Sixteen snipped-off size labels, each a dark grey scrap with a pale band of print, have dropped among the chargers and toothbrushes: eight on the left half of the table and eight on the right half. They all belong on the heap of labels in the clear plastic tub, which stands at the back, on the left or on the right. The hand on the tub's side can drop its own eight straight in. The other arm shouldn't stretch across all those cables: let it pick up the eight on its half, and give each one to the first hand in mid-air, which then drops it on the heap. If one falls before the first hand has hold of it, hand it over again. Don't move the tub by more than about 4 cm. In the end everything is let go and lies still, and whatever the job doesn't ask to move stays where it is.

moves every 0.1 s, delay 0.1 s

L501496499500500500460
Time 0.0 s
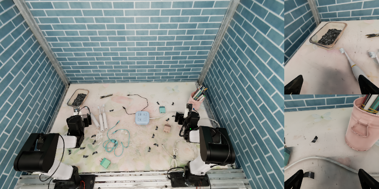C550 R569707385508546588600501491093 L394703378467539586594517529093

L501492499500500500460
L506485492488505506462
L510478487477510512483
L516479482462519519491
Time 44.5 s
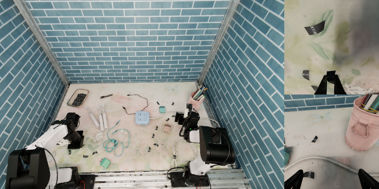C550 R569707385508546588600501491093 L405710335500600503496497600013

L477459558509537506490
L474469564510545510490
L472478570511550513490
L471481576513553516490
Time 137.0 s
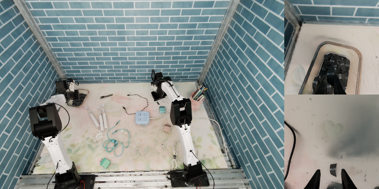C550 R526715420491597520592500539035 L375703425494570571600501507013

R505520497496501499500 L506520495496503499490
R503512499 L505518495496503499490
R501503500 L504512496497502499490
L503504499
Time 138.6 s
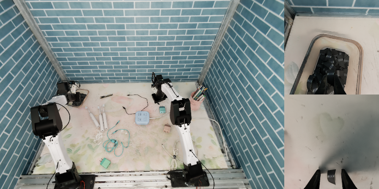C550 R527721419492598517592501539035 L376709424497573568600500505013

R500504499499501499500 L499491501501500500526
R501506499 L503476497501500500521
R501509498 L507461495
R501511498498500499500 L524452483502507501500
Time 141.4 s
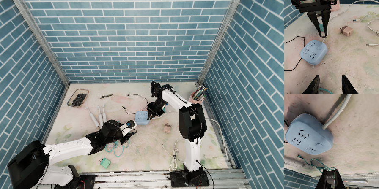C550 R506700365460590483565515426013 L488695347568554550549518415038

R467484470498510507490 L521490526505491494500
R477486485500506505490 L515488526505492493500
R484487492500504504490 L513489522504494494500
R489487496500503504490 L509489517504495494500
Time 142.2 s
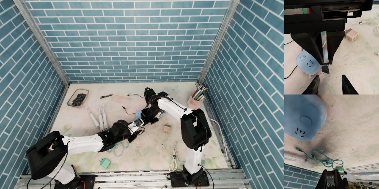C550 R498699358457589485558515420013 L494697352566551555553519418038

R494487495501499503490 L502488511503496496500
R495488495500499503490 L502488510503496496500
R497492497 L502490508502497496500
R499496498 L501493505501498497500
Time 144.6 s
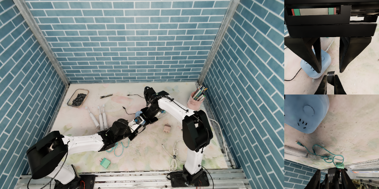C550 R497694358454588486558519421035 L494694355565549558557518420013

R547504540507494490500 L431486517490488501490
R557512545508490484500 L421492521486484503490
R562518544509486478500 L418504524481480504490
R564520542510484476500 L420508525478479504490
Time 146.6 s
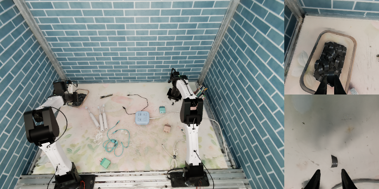C550 R556714417503599513590503457036 L374702416493574567599500511013

R509523497497501497500 L503519505503505500490
R509522496496501497500 L505512503503504500490
R509520496496501497500 L505510500501503500490
R509518496497501497500 L505510499
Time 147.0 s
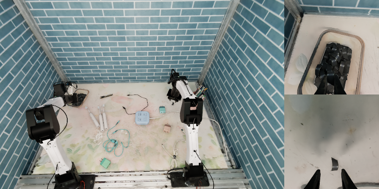C550 R556715417503599514590503457036 L374705418494572569600500508013

R509518496497501497500 L504511497
R508517496497501498500 L504511496
R506512497497501498500 L504511496
R504506499 L504511496
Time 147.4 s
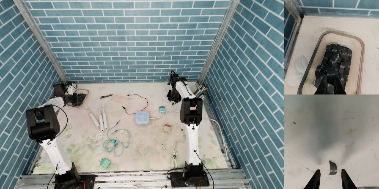C550 R557719416505599511590500457036 L374705419494572570600500508013

R503501499 L504510496
R502497500 L503507498
R501496500 L502503499
R501496500
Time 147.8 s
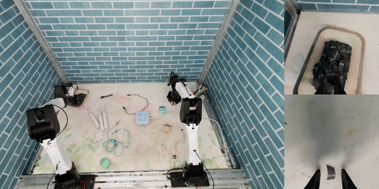C550 R558721416506599510590499457036 L375708418495573568600500507013

R501497500
R501496501
R500497501
R499497501
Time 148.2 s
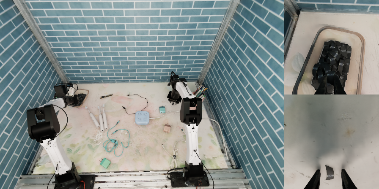C550 R559720416506599510590499456036 L375708418496573569600500507013

hold
hold
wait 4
R499502499 L500495500500500500526
R499505499 L500492500500500500526
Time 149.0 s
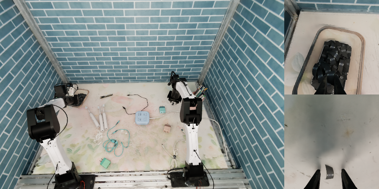C550 R559720416506599510590499456036 L375708418496573569600500507015

R499508497498500500500 L504478498500500500521
R499511497 L507464496
R500512497497500500500 L523456485501506500500
R500515496497500500500 L537447478503511501500
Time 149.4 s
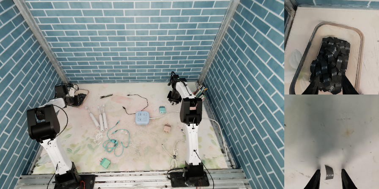C550 R559720416507599510590499456036 L376708416497575566600499506038

R500517496496500500500 L549451469504517501500
R500519495496500500500 L555466462502521500500
R500521495495500500500 L557480460501523500500
R500524494495500500500 L556486459501524500500
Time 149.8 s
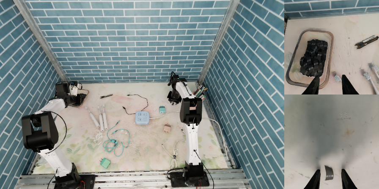C550 R559721416507599510590498456036 L393695406509573568599500487038

R500524494495500500465 L557485460504525500500
R500524494495500500465 L558482461506526499500
R500517494496500500484 L558481462509525499500
R500509495497500500488 L558481464510525499500
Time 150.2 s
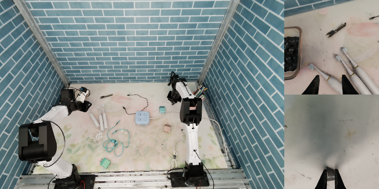C550 R558721416506599511590499456013 L412695393527572564593499462038

R500498496498500500488 L558481465512524499500
R500487498500500500488 L557481467513523498500
R496469495 L557481468514521498500
R491453492500501502490 L557482469515520497500
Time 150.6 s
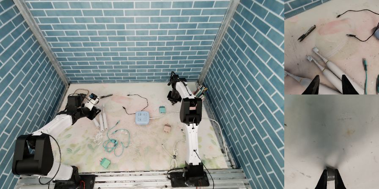C550 R558719416506599509590499456013 L430693380543567561581502441038

R475444476498506508490 L557482469516518497500
R458440461495511515490 L556482470516517496500
R441450443490515522490 L555482471516514496500
R431459436488517526490 L554481474516512496500
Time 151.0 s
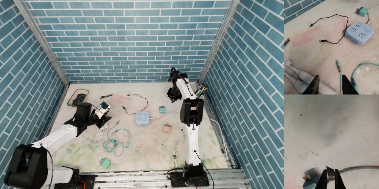C550 R551705409499600507586505450013 L450693368558559556565508425038

R428472433485519527490 L553483476515508496500
R428479435484521528490 L551483478514504496500
R428483438484521526490 L551485480512500496500
R427484440485520525490 L550485482510497495500
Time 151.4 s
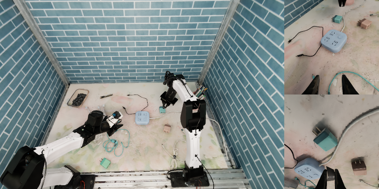C550 R532700387477597491574512434013 L470693356567553552552515416038

R427484444489517522490 L547487488507494495500
R427485445491515520490 L543493493504491496500
R433487452495512515490 L535496504503490497500
R439488458498509511490 L532491514504490496500
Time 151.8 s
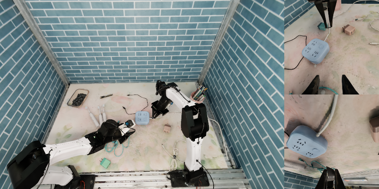C550 R514699369463591483565513425013 L485695348569552550549518415038

R451490470500507508490 L524487523505490494500
R462491477501506507490 L519488525504492494500
R476492487501505506490 L515488522504494494500
R486493493501504505490 L514488519503495494500
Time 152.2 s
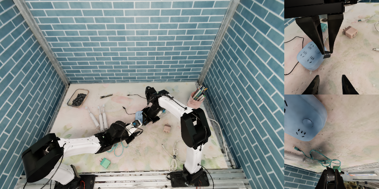C550 R499698358457589484561515422013 L492698351566552554553519417038

R491492496501503504490 L511486516503496495500
R494493496500502503490 L508485514503496495500
R495492494500501503490 L506485512503496495500
R496492494500500503490 L504486511503496496500
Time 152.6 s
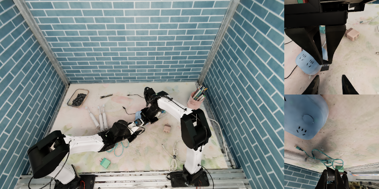C550 R498698358457589485558515420013 L494698353566551555554519418038

R496492494501500503490 L504487511503496496500
R496493495500500503490 L503486510502496496500
R497496496 L503487510502496496500
R499499498 L503488508502497497500
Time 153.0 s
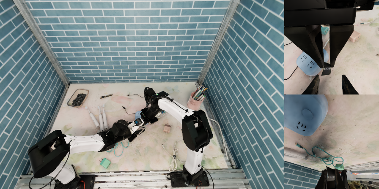C550 R497696357454588486558517420013 L495697354566550556555519419038

L502492506501498498500
L500497503
hold
hold
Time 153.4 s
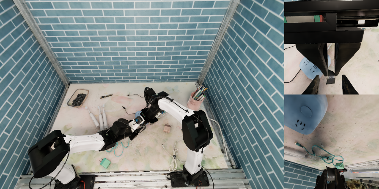C550 R497696357454588485558517420013 L495695355566547558557519420038

hold
hold
L500501499500500500462
L500501499500500500462
L500500500501500500482
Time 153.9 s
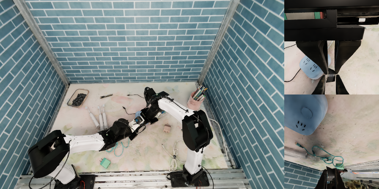C550 R497696357454588486557517420013 L495695355566548558557519420016

L500499500500501500488
L500499500500501500488
L501499499500501500488
R501499501500500500524 L497498498
R503499503500500500524 L493496497
R515497505500500500520 L475492502498498500490
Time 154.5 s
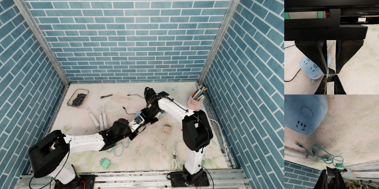C550 R497696357454588485558517420026 L495695355566548558557519420013

R527495508 L457488507496495501490
R542493505 L437488518491490502490
R552492500 L427493525486486504490
R555492491501497498500 L424503527482483505490
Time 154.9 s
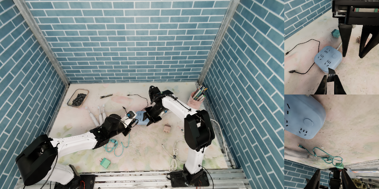C550 R507695360452587486555517418036 L478688363559548565567515427013

R553493484501496499500 L427508527479482505490
R548496481500496499500 L431506528480481503490
R543497481500496499500 L432503529481480502490
R533498484500495499500 L433504530483480501490
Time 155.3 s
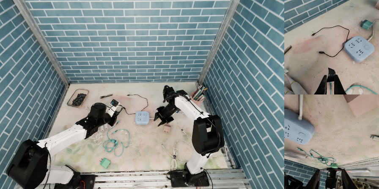C550 R522693356452587488554518418036 L454687377541559570583508445013

R526499486499495499500 L434510531483479501490
R517500489499496499500 L435514532484479500490
R512500491499497499500 L435514533485478500490
R507500493499497499500 L435511535488478499490
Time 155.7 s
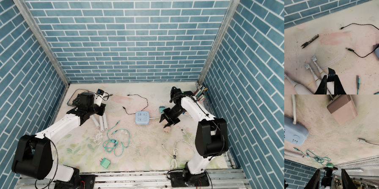C550 R528693354452587487556519419036 L434687389525566571593504464013

R505499495 L434510537491478499490
R505500496 L433511538493479499490
R505500497 L433513539494480499490
R505500497 L434514540495483499490
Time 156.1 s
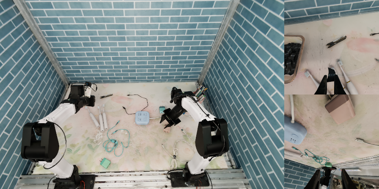C550 R528692353452587486558519420036 L409689406507570571599501489013

R504500498 L434515540496486500490
R503500499 L437519539496491500490
R502500500 L440523538496495500490
R502500501 L453531529496499500490
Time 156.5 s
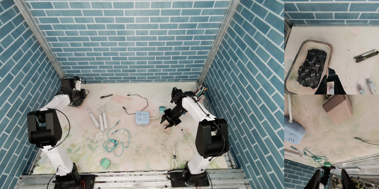C550 R529692352452587485558518421036 L389692420497570572600501504013

R502500501 L467536521496502499490
R501500502 L486537509496504499490
L497532505498505499490
L503521502499504499490
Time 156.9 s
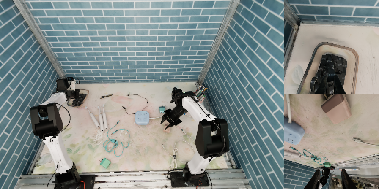C550 R529692352453587484558517421036 L376704426495572569600501507013

L504514500500504499490
L505513497499503499490
L505515495497503499490
L505515494496503499490
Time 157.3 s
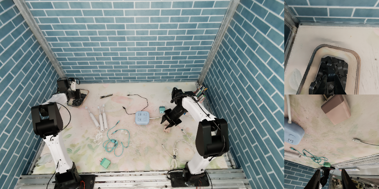C550 R529692352453587485558517421036 L376704428495570571600501506013

L504514494496502499490
L504514494496502499490
L504514494496502499490
L504514494496502499490
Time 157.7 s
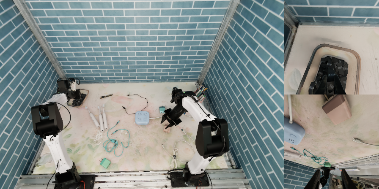C550 R529692352453587485558518421036 L376705428496570571600501505013

L503511495497502499490
L502507497
L501502498
hold
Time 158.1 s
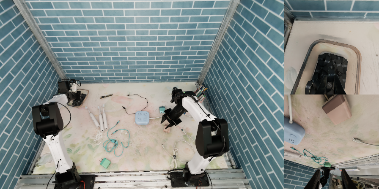C550 R529692352453587485558518421036 L377708427497572570600500503013

hold
hold
hold
hold
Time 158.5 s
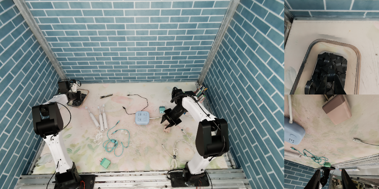C550 R529692352453587485558518421036 L378708426498572569600500503013

hold
hold
L500495500500500500526
L500490500500500500526
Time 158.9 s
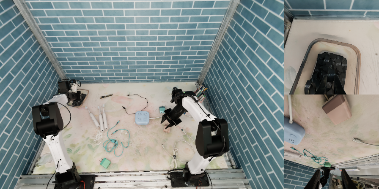C550 R529692352453587485558518421036 L378708426498573569600500503017

L502472496500500500521
L503452493
L509438473503500501500
L514426455506499501500
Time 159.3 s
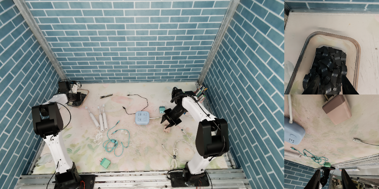C550 R529692353453587485558518421036 L379707422499577564600499503038

L517433443507499502500
L519451442506499501500
L516473455503499501500
L513485465
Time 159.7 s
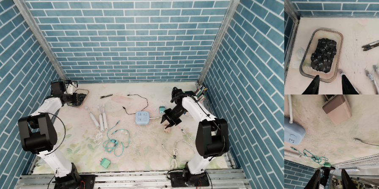C550 R529692353453587485558518421036 L385691403499574568600500502038

L507487481
L504487488503498501500
L501485495504498501500
L500485498504498501500
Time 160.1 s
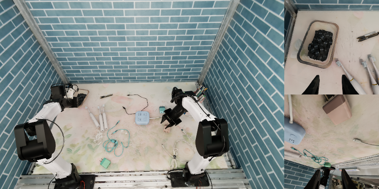C550 R529692353453587485558518421036 L387691398499575566600499502038

L500484501504498501500
L500483501505498501500
L500483501505498501500
L500483501505498501500
L499485502504498501500
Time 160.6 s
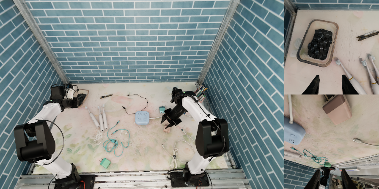C550 R529692353453587485558518421036 L387690397499574567600499502038

L499490502503499501500
L498496502
L499498502
L499498502
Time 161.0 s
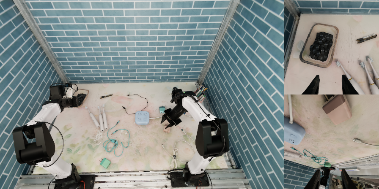C550 R529692353453587485558518421036 L387688398498573569600500503038

hold
hold
hold
hold
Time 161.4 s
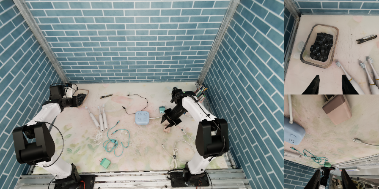C550 R529692353453587485558518421036 L387688398498572569600500503038

hold
hold
hold
hold
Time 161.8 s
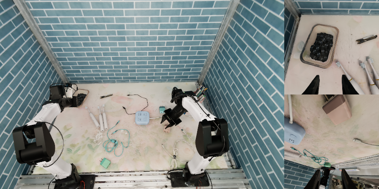C550 R529692353453587485558518421036 L387688398498572569600500503038

hold
hold
hold
hold
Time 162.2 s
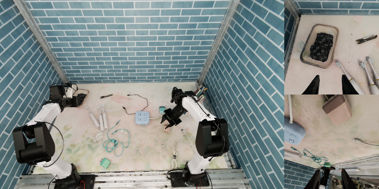C550 R529692353453587485558518421036 L387688398498572569600500503038

hold
hold
hold
hold
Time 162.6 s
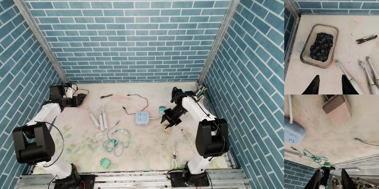C550 R529692353453587485558518421036 L387688398498572569600500503038

done
